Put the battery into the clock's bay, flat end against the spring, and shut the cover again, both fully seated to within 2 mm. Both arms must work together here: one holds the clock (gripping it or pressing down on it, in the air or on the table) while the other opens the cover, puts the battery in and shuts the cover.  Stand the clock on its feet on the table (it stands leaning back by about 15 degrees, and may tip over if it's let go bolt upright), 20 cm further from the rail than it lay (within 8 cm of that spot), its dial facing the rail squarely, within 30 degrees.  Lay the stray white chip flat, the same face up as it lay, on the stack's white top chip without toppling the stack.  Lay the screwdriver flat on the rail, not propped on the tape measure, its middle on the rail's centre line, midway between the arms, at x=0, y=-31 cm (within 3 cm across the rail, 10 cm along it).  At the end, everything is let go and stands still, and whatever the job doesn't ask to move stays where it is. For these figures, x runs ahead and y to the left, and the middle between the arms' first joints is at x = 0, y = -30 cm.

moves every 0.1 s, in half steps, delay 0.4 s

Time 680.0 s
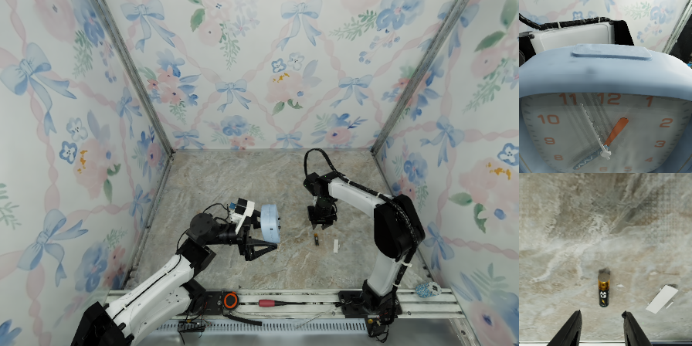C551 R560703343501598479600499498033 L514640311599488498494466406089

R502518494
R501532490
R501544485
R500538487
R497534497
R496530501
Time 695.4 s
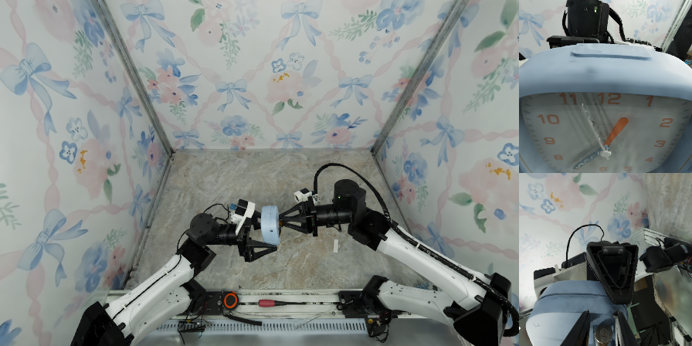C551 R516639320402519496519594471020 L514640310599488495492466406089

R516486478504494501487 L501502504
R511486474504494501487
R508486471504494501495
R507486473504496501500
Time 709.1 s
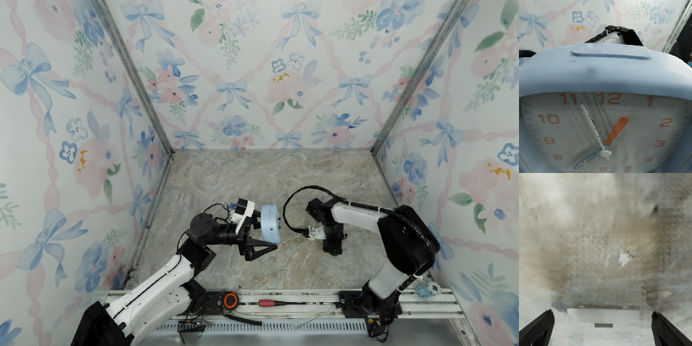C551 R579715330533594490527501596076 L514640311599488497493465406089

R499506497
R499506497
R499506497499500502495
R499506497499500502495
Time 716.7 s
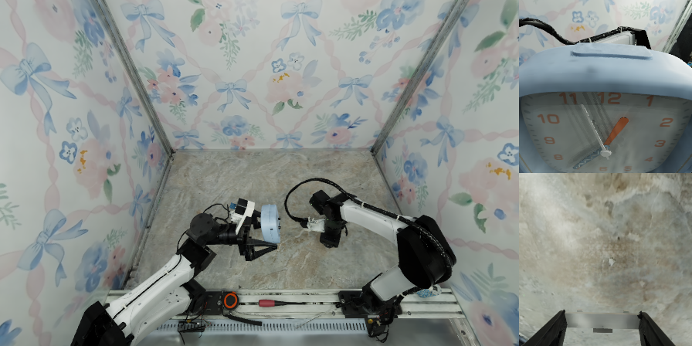C551 R570707332511599496537499593056 L514640311599488497493465406089

R423434514519516555500
R425428510517512556500
R423422509516510558500
R424414506515508560500
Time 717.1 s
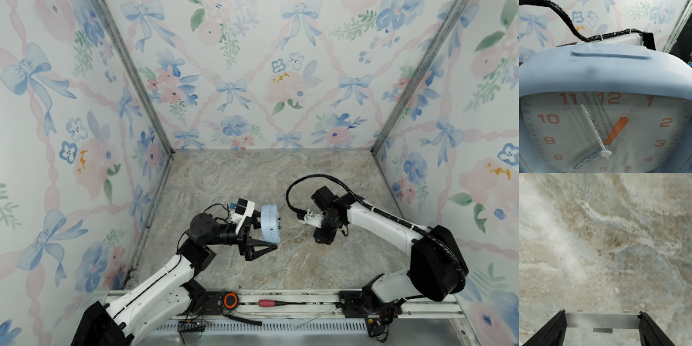C551 R560701335488599504546501589056 L514640311599488497493465406089

R425408502515506560500
R427400496513504561500
R430394493513502561500
R437386487513498561500
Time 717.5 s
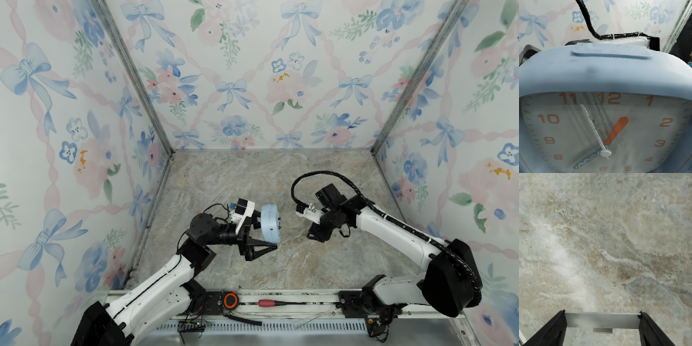C551 R550692335464593512550508586056 L514640311599488497493465406089

R441382482513494561500
R446376473512490563500
R450372468512488563500
R457368458513484561500
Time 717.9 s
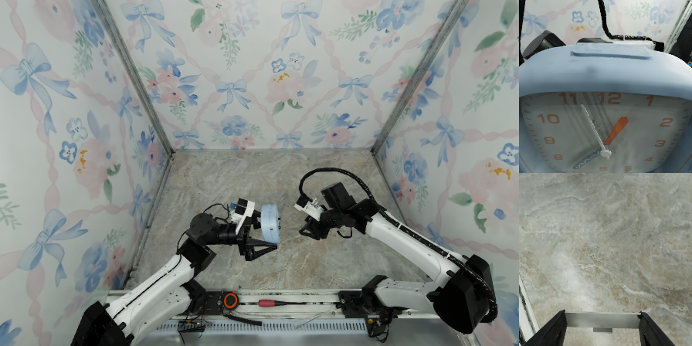C551 R541681334442580516549518585056 L514640311599488497493465406089

R462364451513480561500
R472364440513476560500
R481364432514474558500
R484370423515470554500
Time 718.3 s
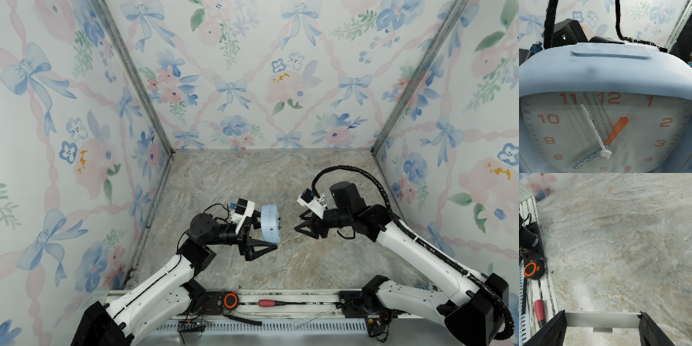C551 R534666330422561516540528587056 L514640311599488497493465406089

R484372418516468552500
R477408439512476540500
R473438463510486527500
R474464485509494518500
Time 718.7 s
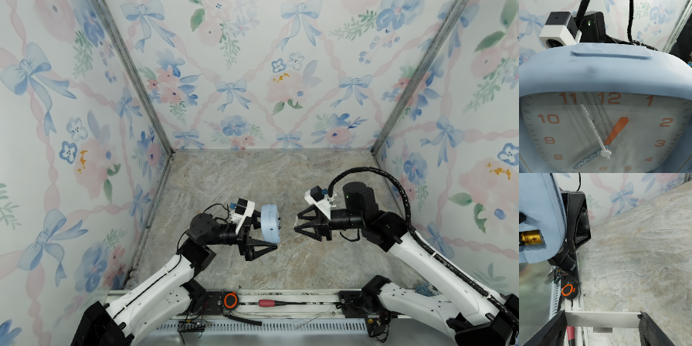C551 R530649322408538509523533592056 L514640311599488497493465406089

R479472495508500513500
R482474502509504511500
R484474505509506510500
R484474505511506510500
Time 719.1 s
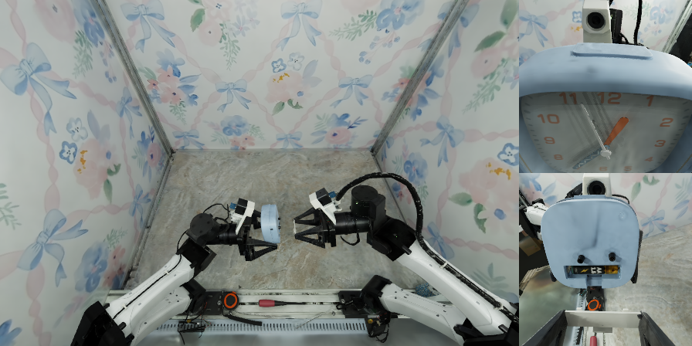C551 R526639313403523497505533594056 L514640311599488497493465406089

R485474506511506510500
R491472508511506512500
R496472507511506512500
R499472508511506510500
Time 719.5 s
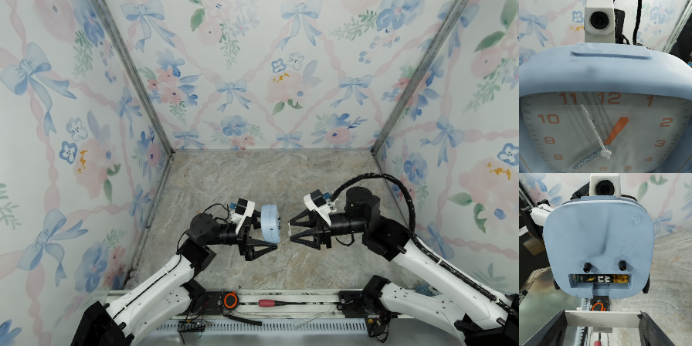C551 R523639312403522495503534594056 L514640311599488497493465406089

R500474506509506510500
R501476504509506510500
R501474504509506510500
R501478503509504510500
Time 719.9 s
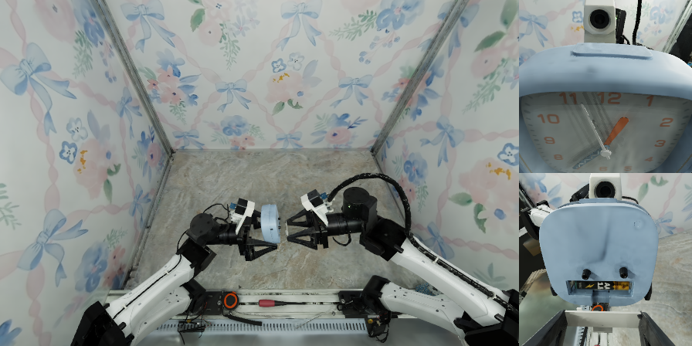C551 R521639312402521495503534594056 L514640311599488497493465406089

R502482501506504506500
R502490501505502504500
R500496500
R500500500
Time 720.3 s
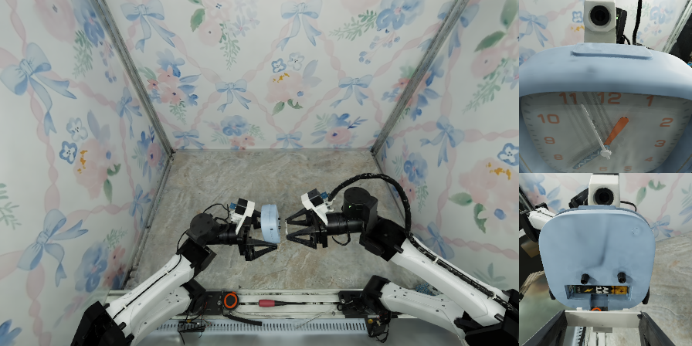C551 R521638313402520497504532595056 L514640311599488497493465406089

hold
hold
R497502497
R493502496498500495500
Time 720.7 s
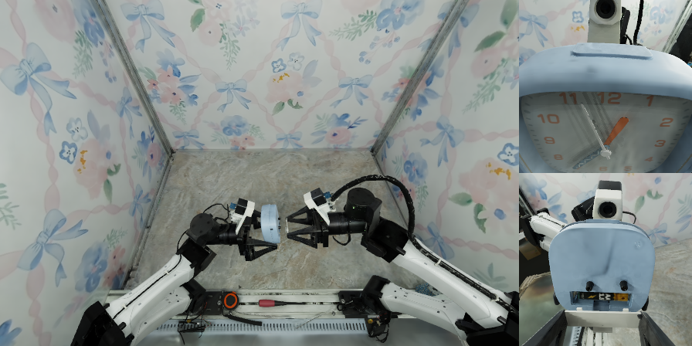C551 R521636313401517499504530595056 L514640311599488497493465406089

R489504496498500495500
R488504498496500492500
R491500501498502495500
R497496503
R499490502
R499490502
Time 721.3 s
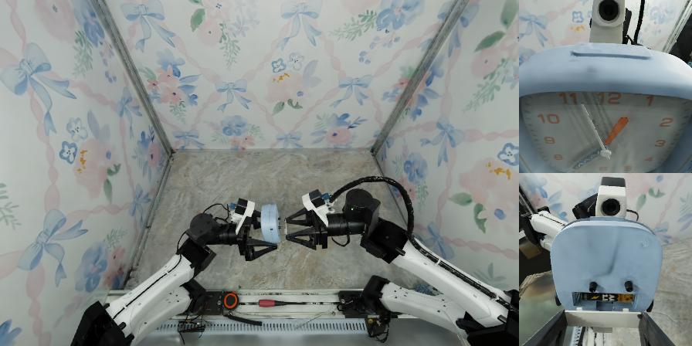C551 R520637312402518498504530595056 L514640311599488497493465406089

R500490500
R500490500
R500494500
hold
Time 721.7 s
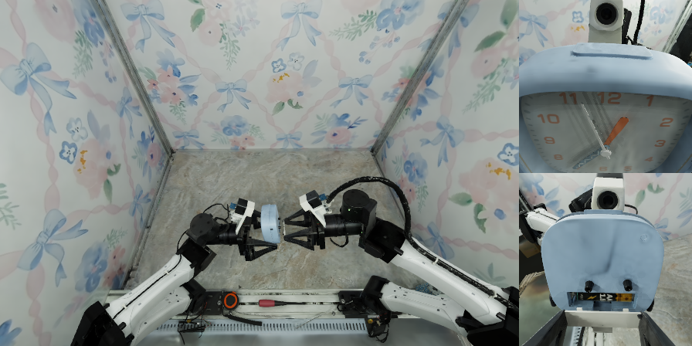C551 R519638312402520499505530595056 L514640311599488497493465406089

hold
hold
hold
hold
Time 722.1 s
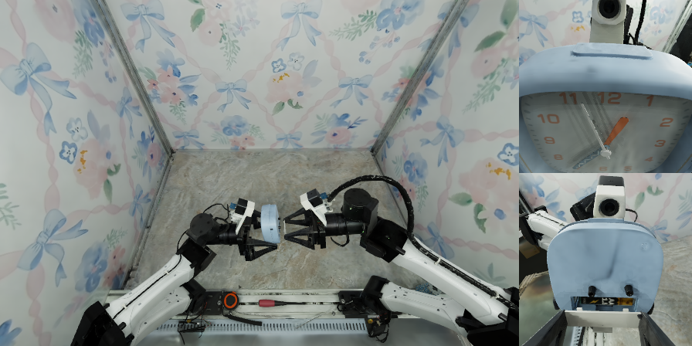C551 R519636312402520499505530595056 L514640311599488497493465406089

hold
R496500501
R494500500
R491500501
R489498501
R489496502
R486494504
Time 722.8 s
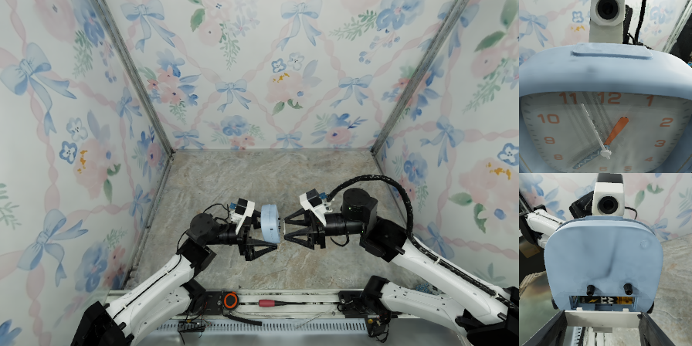C551 R519637312402520499505531595056 L514640311599488497493465406089

R484496503
R482500502
R489500501
R493500502
